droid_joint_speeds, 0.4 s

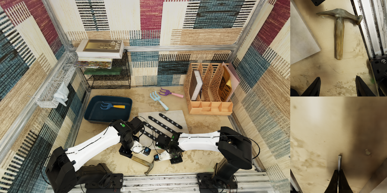R joints 64 97 51 -49 4 -35, 121 -88 14, 2 -11 -99, 99 17 0, 4. L joints -44 69 52 -70 7 68, 124 155 120, -6 -12 -99, -93 37 1, 57. Camera -137 74 885, 65 1 -76, 0 -100 -1

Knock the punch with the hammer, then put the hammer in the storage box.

[-0.07, -0.45, 0.08, -0.24, -0.12, 0.03, 1.00, 0.00, 0.00, 0.00, 0.00, 0.00, 0.00, 0.41]
